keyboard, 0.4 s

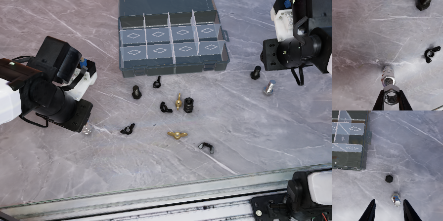R 253 572 467, -7 82 57, 99 0 13, 40. L -195 622 325, 12 96 25, 92 -1 -40, 23. Camera 706, 0 87 49, 100 0 0

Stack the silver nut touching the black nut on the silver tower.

L> a1 f5 x4
